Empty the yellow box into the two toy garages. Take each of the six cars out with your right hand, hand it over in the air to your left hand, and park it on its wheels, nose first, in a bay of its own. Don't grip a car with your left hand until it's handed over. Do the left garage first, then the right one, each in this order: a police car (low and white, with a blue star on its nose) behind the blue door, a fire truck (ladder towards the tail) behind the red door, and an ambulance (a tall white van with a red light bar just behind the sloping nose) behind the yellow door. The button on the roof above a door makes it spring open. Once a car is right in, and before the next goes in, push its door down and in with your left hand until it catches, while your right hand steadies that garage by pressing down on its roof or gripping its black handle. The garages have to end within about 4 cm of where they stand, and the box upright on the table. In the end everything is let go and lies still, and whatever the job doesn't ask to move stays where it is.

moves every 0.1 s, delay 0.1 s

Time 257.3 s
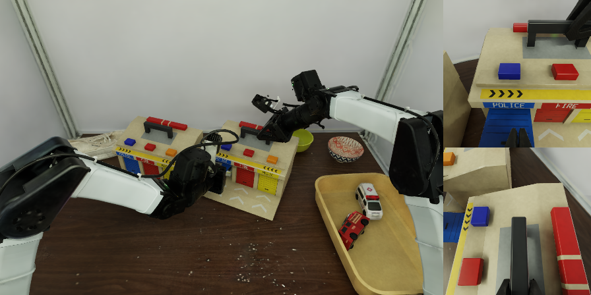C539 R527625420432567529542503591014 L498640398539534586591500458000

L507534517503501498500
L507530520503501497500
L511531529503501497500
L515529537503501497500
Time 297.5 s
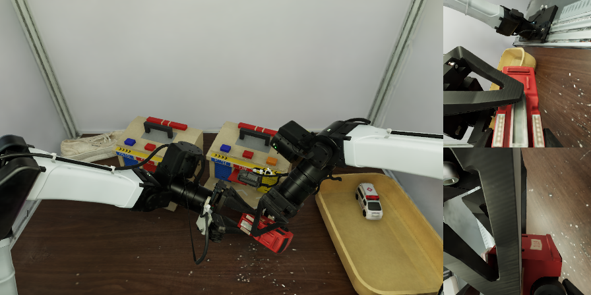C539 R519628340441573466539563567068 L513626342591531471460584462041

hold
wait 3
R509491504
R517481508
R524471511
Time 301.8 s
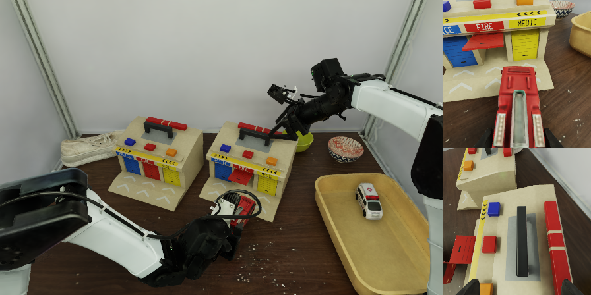C539 R536615415431566528540504591068 L507648361547537581586502449041

R501501502 L492497532501489497490
L496494528502492497490
L500492524502494496490
L502490522502495496490
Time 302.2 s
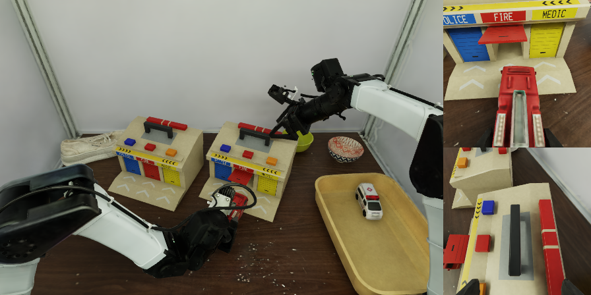C539 R537616416432567529541502591068 L504651367541539582589502455041

L502488522502495495490
L503488522503495495490
L502489521503495496490
L502489519503495496490
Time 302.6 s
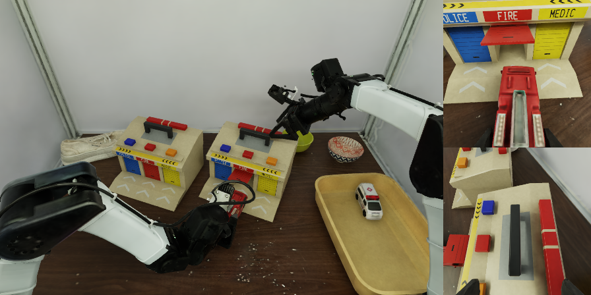C539 R537616416432567529541502591068 L504652370541540582589501455041

L502486516504495496490
L503484515504496496490
L503484514504496496490
L503484514504496496490
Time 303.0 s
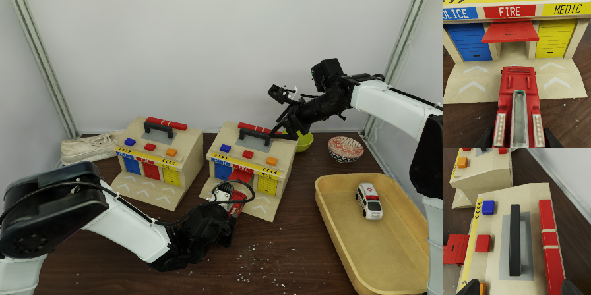C539 R537616416432567529541502591068 L504653371541540582589501455041

L502484514504495496490
L501485512504495496490
L499490508503496498490
L497496504502497500490
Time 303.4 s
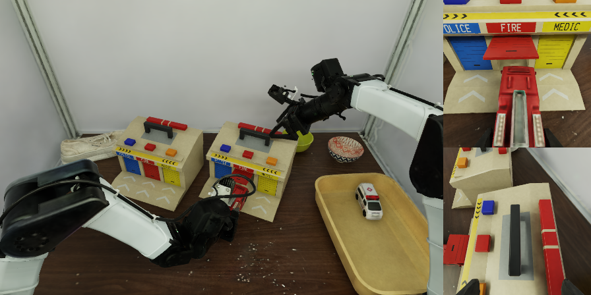C539 R537616416432567529541502591068 L505650374541537584590499457041

L498499502
L498500501
hold
hold
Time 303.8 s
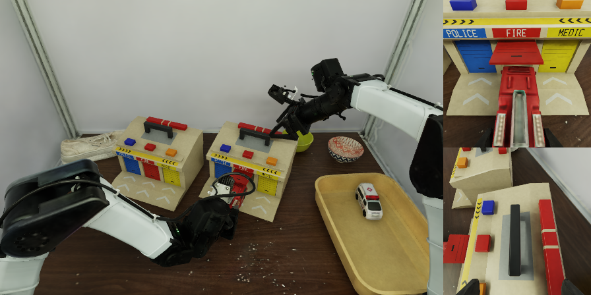C539 R537616416432567529541502591068 L504649375538536585591500459041

hold
hold
R497502498500500500472 L505506512498500499490
R494504498500500500472 L510512524496499499490
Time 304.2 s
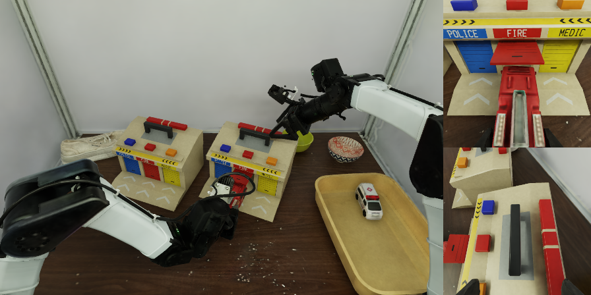C539 R537616416432567529541502591060 L504649375538536585591500459041

R490508500500500500481 L516513536496500499490
R489512503 L517512536495501500490
R487514505 L517511529495503501490
R490515505 L513509514496504501490
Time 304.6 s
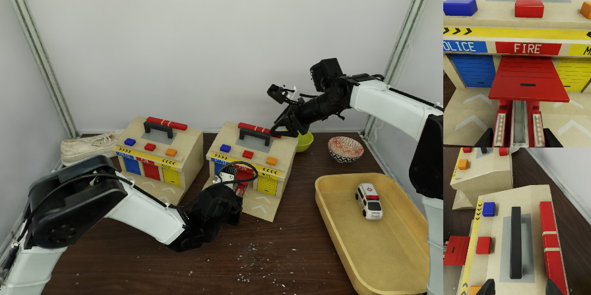C539 R535616416431566529540502591041 L508651388536535586593497462041

R490520507 L511509511497504502490
R490519508 L508510510496503503490
R489518508 L511509511497503503490
R489517508 L509507511497503502490
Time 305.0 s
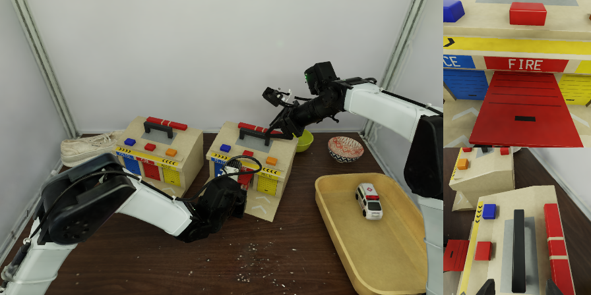C539 R532619417431566528540503592041 L511651392536536586593497462041

R491514508 L507508508497503502490
R495511508 L505509502497504502490
R495510508 L506508502497503502490
R494510508 L506506503497503501490
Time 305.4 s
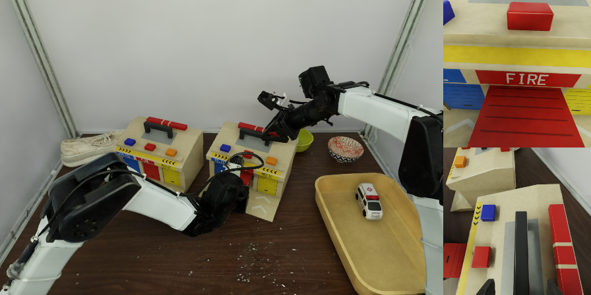C539 R530621417431567527540504592041 L512652396536536586593497462041

R492511508 L508506505497503501490
R491512509 L507506506498503501490
R493510508 L505504505498503500490
R495506508 L504501503
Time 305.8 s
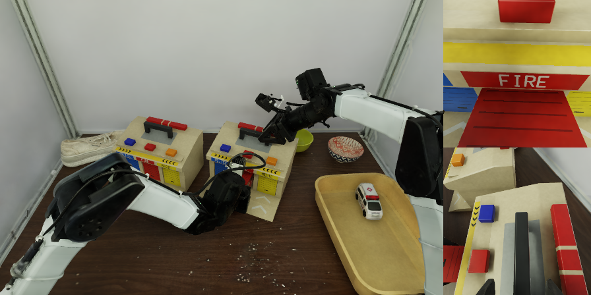C539 R529624418431567527540504592041 L513654397536538585592498462041

R497502508503502500500 L504499501
R498500508503502500500 L504499500
R498500507503502500500 L504499500
R498501506 L504499500
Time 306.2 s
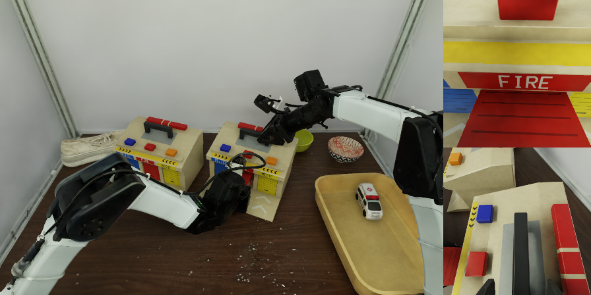C539 R528624418431567527540504591041 L513655398536538585592498461041

R498502505 L504499500
R498503503 L503499500
R499504501
R500504500
